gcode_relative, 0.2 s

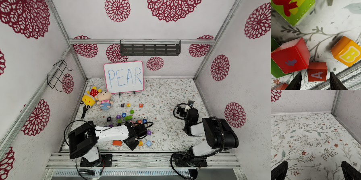R 360 -350 80, 92 -21 -32, -21 -98 4, 93. L 97 82 20, 0 -1 -100, -69 -72 1, 47. Camera -125 51 884, 64 0 -77, 0 -100 0

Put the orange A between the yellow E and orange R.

T2 G91 G1 X-0.2 Y0.3 Z-1.0 A0.5 B0.2 C0.0 S47.3
